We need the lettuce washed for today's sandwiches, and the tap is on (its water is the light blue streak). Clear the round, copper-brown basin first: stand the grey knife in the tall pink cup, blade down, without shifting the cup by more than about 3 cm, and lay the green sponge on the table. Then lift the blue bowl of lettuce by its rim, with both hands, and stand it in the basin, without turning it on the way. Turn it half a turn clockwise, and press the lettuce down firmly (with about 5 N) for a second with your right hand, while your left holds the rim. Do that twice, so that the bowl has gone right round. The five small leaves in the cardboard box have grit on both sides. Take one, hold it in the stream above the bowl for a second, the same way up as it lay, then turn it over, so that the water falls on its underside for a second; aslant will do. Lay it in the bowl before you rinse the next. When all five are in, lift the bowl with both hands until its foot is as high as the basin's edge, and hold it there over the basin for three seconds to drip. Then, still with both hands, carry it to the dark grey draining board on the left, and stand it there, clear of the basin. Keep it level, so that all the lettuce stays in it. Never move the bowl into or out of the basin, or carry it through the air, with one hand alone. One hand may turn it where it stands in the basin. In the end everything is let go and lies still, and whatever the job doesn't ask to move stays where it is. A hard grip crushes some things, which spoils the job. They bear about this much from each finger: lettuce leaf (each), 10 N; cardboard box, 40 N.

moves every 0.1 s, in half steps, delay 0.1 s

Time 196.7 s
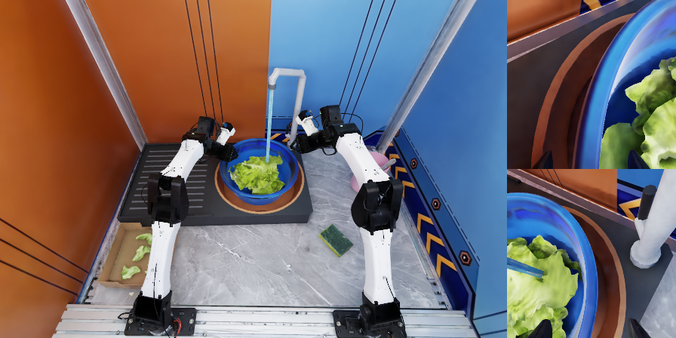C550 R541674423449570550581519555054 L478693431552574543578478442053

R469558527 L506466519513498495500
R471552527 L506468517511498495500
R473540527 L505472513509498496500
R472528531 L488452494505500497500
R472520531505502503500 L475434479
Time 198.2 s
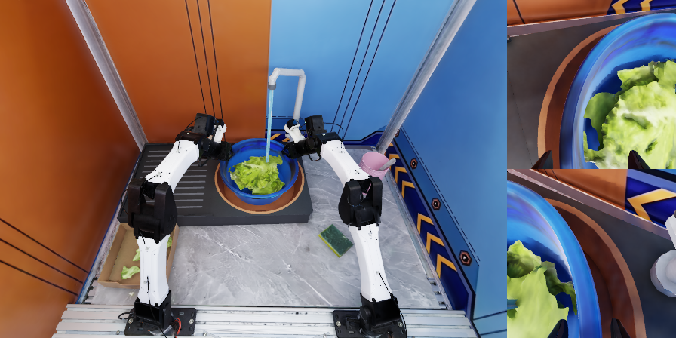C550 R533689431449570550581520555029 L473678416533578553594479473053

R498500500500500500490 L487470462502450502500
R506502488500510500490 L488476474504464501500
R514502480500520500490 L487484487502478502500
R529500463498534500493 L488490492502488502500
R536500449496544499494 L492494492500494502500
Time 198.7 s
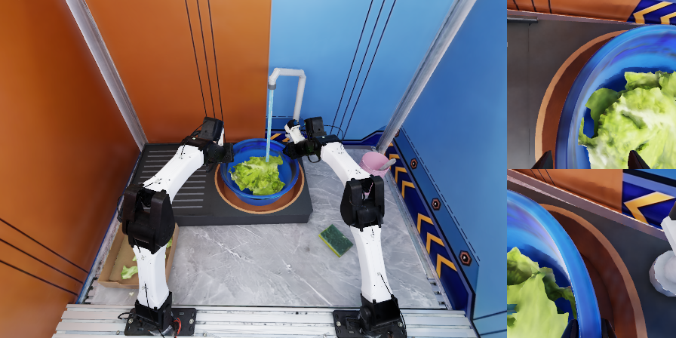C550 R534689430451568554584520551016 L474675411521578559598479493053

R534500441496550499495 L493494489
R530500440496554499495 L495494489
R525500439496556501505 L495492489
R523500439497558503500 L498490492
R524500435497560503500 L499492494
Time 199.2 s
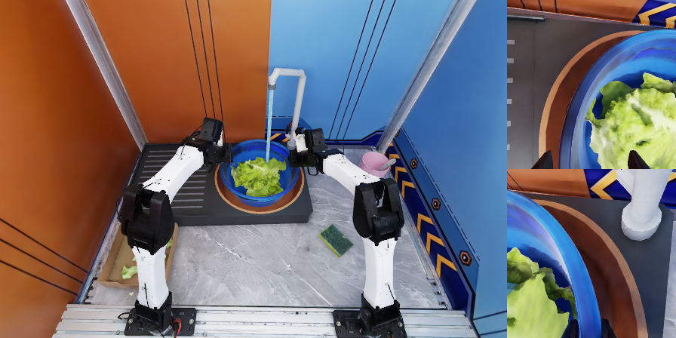C550 R539689420469569566595519524016 L472675411519578560598480495053

R524500433497560503500
R522500432496560501500 L500506498
R519500430496560501500 L500508498
R515500429496562501500 L500506498
R516500427496564501500 L500506498
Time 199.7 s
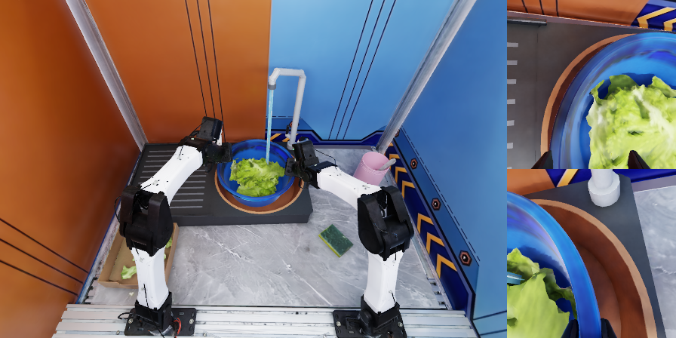C550 R538689409491569572598520492016 L472673410519577561598480495053

R513500423496564501500 L500506498
R515500421494564501500 L500506500
R513500421494564501500 L502504500
R509500422494564501500
R499500424494564499500
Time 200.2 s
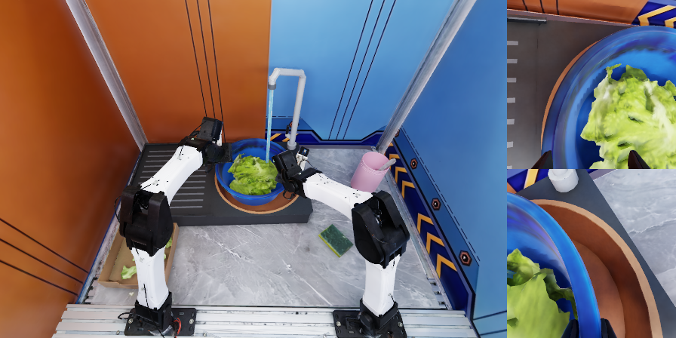C550 R535689397516569571589521460016 L472674410518578560598480496053

R499500433496562499500
R513500450497552497500
R520500454497546495500
R523500458496542493500
R520500461496538491500
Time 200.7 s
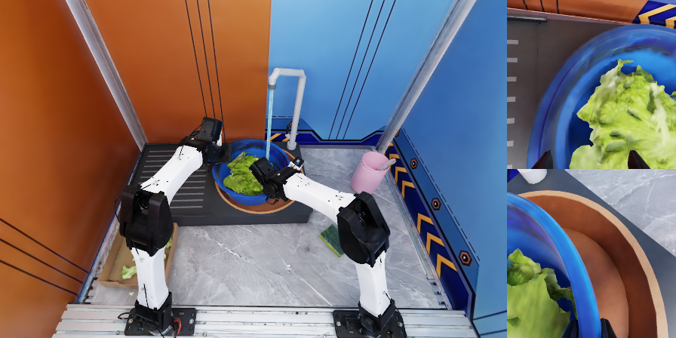C550 R529689388532570564574524437016 L472674410518578560598480496053

R522500462496536491500
R527498467495528489500
R528498469495524487500
R526498472495522487500
R521498473495522487500
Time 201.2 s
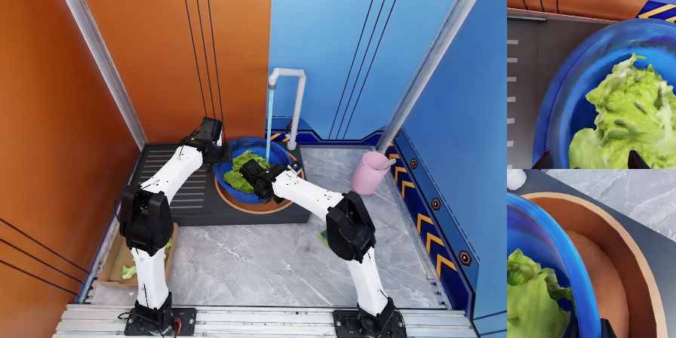C550 R527689385540571558563525426016 L472674410518578560598480496053

R518498471495522487500
R522498472493518487500
R525496476493514487500 L500506500
R528496477493508487500 L500506500
R529496481493506489500 L500506500
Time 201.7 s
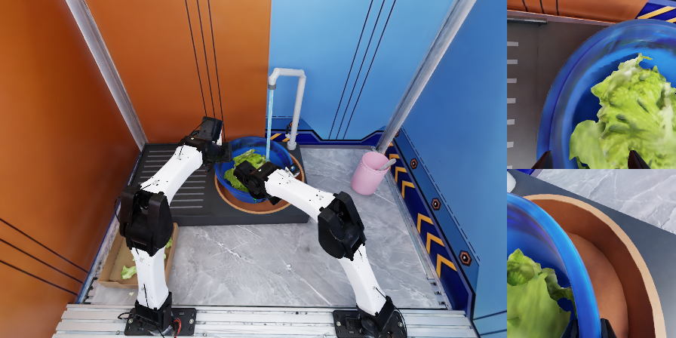C550 R525689384545570555556525421016 L472673410519577560598480496053

R527498484493504489500 L500506500
R526498486493504489500 L500504500
R526498486493504489500
R520498487494502491500
R514498489494500493500
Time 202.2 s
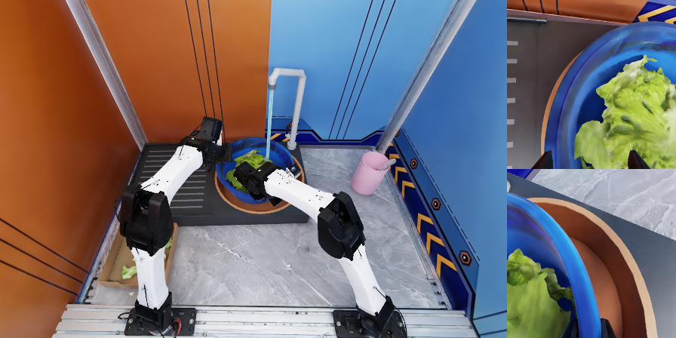C550 R526689382548570553555523420016 L472674410518578560598480496053

R508500492497500495500
R507500494
R505500495
R503500497
R503500497
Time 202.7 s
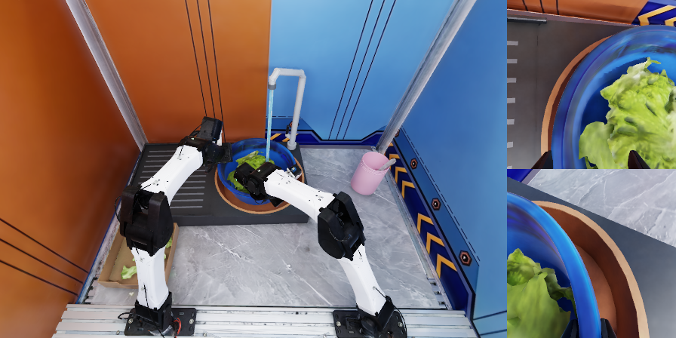C550 R527689382549569553555522420016 L472674410518578560598480496054

R503500497
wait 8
R502500500498498498539
R502500500498498500539
R495496505503500503523
R489492513508502510500
R487490515510502510500
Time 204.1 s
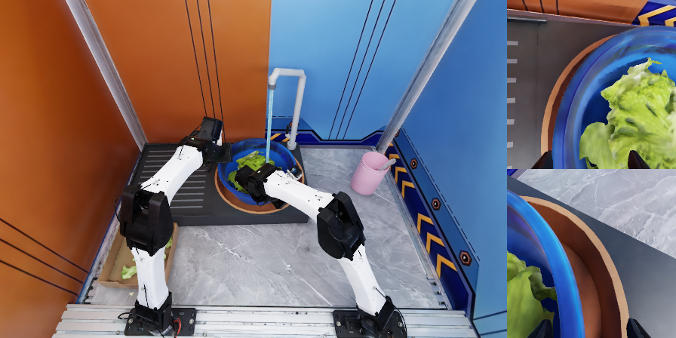C550 R529690379552570550558514420054 L472674410518578560598480496054

R487490515510502510500
R475466499510502510500
R465444481508502508500
R464440475505502505500
R464440477498496511500
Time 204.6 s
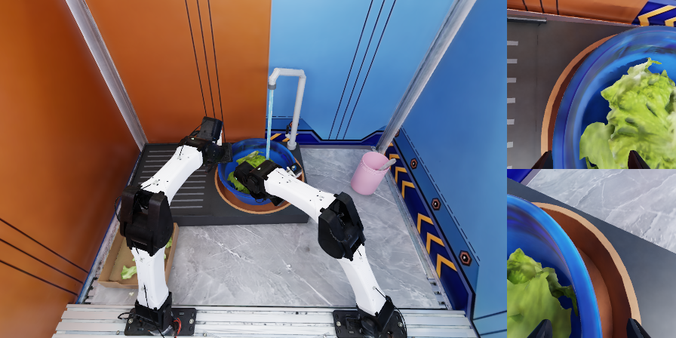C550 R527684381549570553556522420054 L472674410518578560598480496054

R467450483491490516500
R480468511487484525495
R485474534485476532495
R490480558486472538490
R488478572489468543490
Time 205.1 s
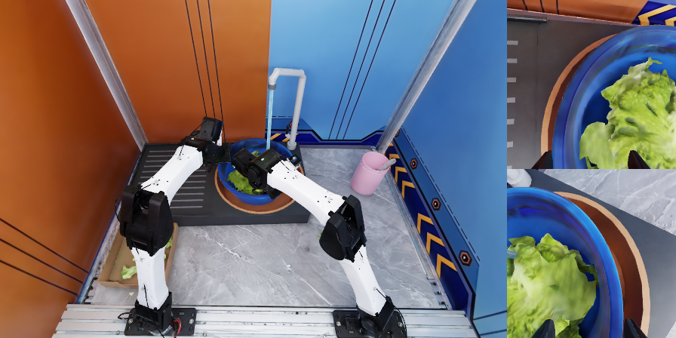C550 R522676381535578552557526422048 L472674410518578560598480496054

R475480579492464547490 L502500491500490502500
R465482580496460548490 L505500485500482502500
R459484581499458549490 L508500470500468502500
R457494581499456549490 L509488459505456503500
R451500583499458549490 L507476449509446502500
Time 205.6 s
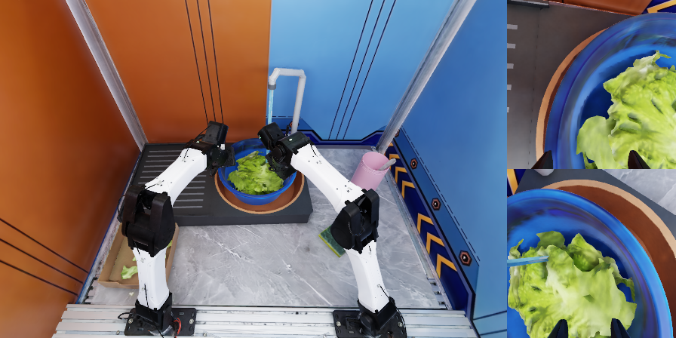C550 R524673396505587550559538429029 L474678407513580558598482503054

R445514584499458549490 L502460444513440501500
R442532570498462544490 L497450441515436501500
R442536554494466538490 L490454437515432501500
R448526534498474527492 L489466431513432503500
R456512522502482518494 L487472425511432504500
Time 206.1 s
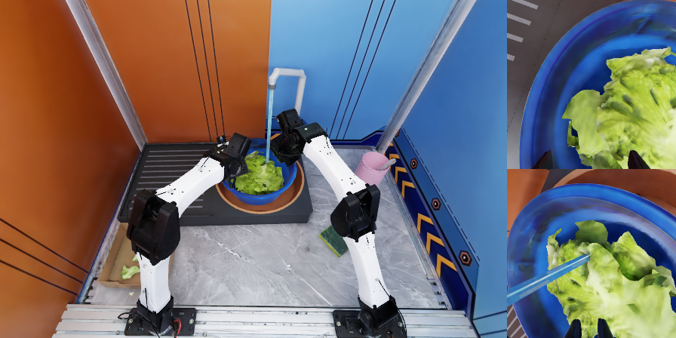C550 R521673409474584547558553438010 L481679397493579562593483532054

R469512507500488510495 L489476423512432506500
R476512510501490506500 L489476423513430505500
R478512511503492505500 L492478428516430507500
R480514513503494503500 L490494430514430509500
R484518512 L479514443511436512500
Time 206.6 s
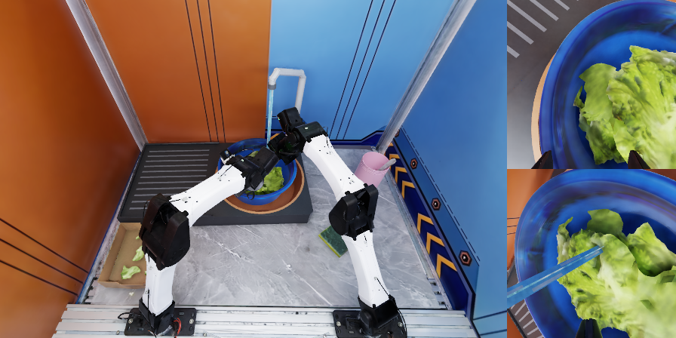C550 R518672410466583545558556441000 L487677383472575560576479562054

R490518508 L468526458509442512500
R493512506 L451532484509458512500
R497498503 L441532509507472511500
R498488502 L441526521507484511500
R500488502 L445524529504490509500
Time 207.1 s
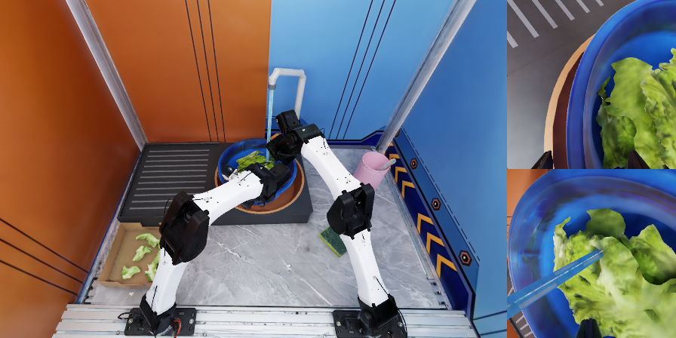C550 R517676411466583544559556441000 L486686378456573553558478578054

R502490500 L464508520504496509495
R502496498 L478496511504500509495
R503502495 L484490504502502510490
R503502497 L483488498501500512490
R503502497 L481486496499500513490
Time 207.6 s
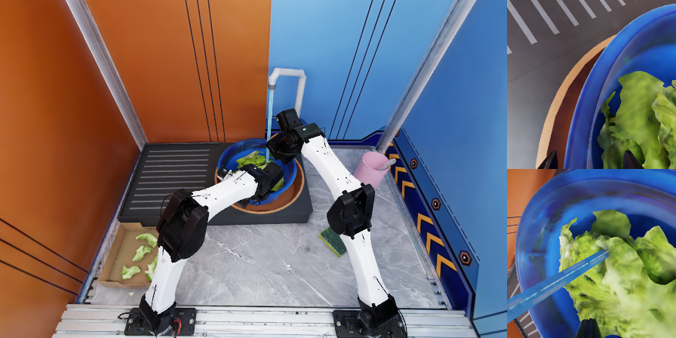C550 R516674412465582546558557442000 L483690382456572553555476580044

R501502496 L481486496499500513490
R501502496 L483488496499500513490
R502502498 L487490497500500508490
R503502497 L491492498499500506490
R502502498 L496494499500500502490
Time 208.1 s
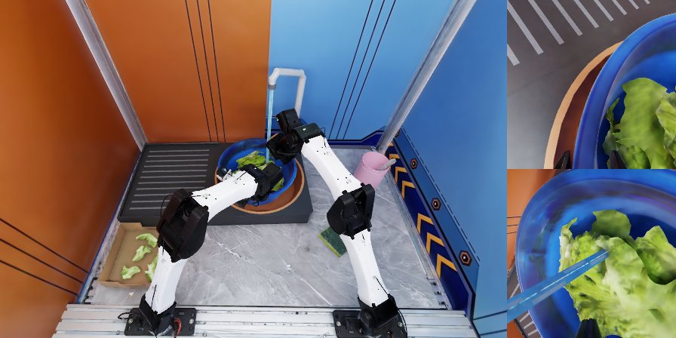C550 R516674412465582546558557442000 L481689381452570553556479580026

R502502498 L498496500500500500490
R502502498 L500496502502500498490
L502496502500500498493
L502498502500500498495
L504498499500500498495
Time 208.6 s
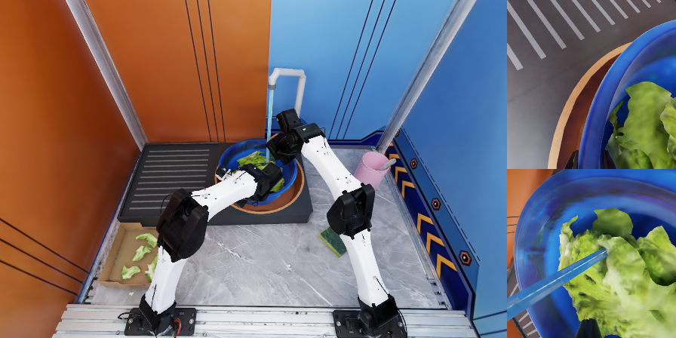C550 R517675411465582545559557442000 L480689381451569552557480580016

L496498509502510498505
L486498518502520498500
L474496532502536498500
L465496545500546500500
L468496558502554500500
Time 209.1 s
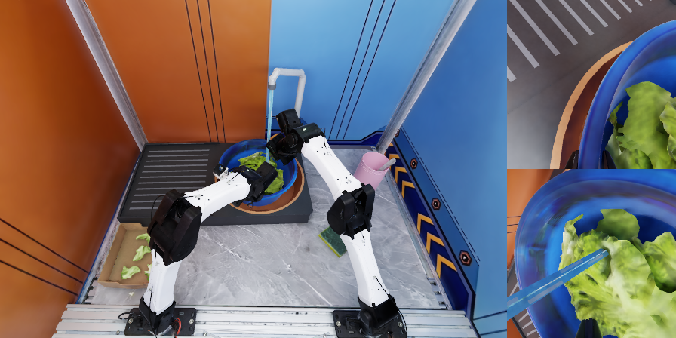C550 R517675411465582545559556442000 L477689383456569557564480574016

L476496567502560500500
L489496568502564498500
L497496570502568498500
L507496568502572500500
L517496568502574498500
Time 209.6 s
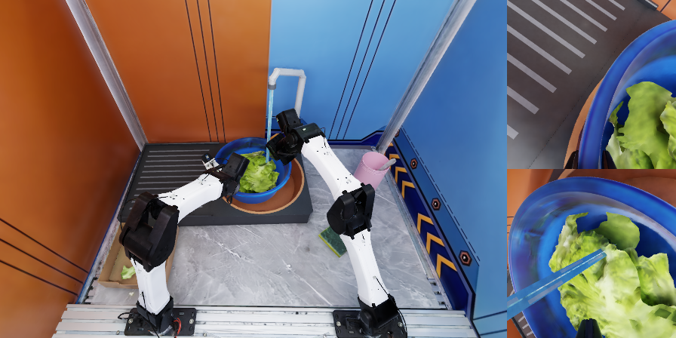C550 R517675411465582545559556442000 L466688394472570566582481554016

L527498566502576498500
L533498564502578498500
L540500567503578497500
L547500571503578495500
L555502572503578495500
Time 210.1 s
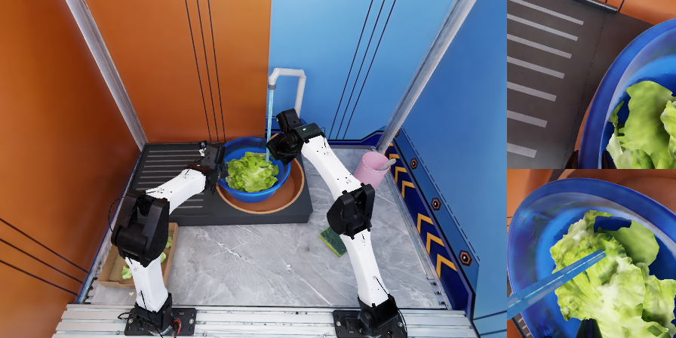C550 R517675411466582545559556442000 L462688407495570571596483523016

L559502569503578495500
L562502564503576493500
L565502559503576493500
L568502554501576494500
L569502550501576494500
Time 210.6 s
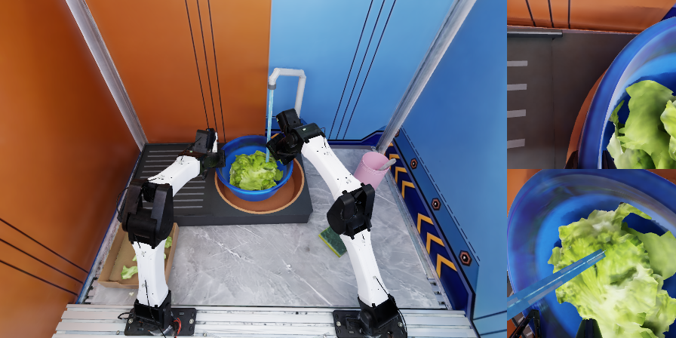C550 R517675411466582545559556442000 L466688422521571568598484487016

R472504492503500495500 L569504542500572492500
R443508484508502492500 L569506532500568492500
R437510483508502490500 L559504517498556492500
R441538491506502492500 L553504509498548492500
R462562506505504495500 L548504504498542492500
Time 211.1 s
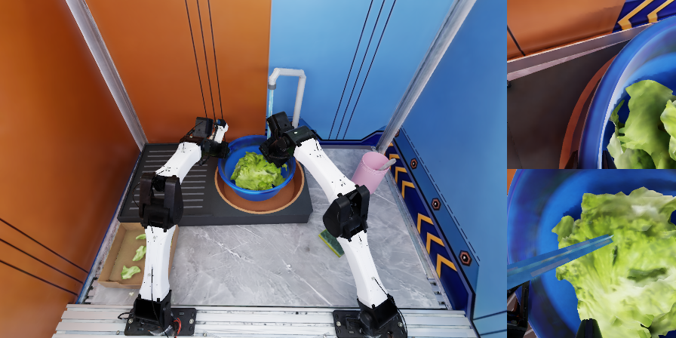C550 R509675408468582547562555444000 L473688433541571557588484456016

R477586517505506497500 L544506504498538490500
R492558520506508499500 L535508500498530490500
R489534523511506504500 L527508494498522490500
R490514527514504507500 L522506489498516490500
R492524520510502506500 L521504493498514490500
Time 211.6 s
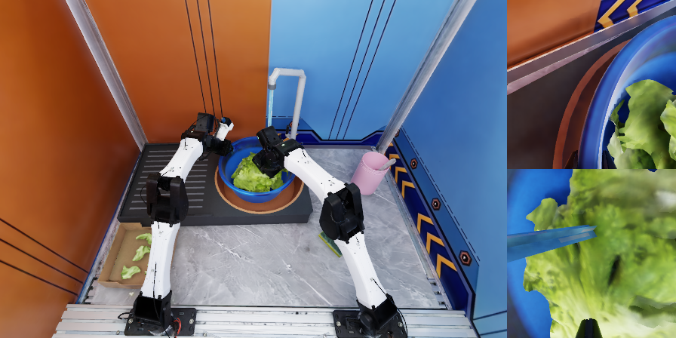C550 R506690408473584546563552442000 L476688434548572550582484445016

R495518513507502505500 L521504495500512490500
R492508512509502504500 L520504496500512490500
R494504510507502505500 L520504496500510490500
R499508504 L518504496498508490500
R502510500 L518502496498506492500
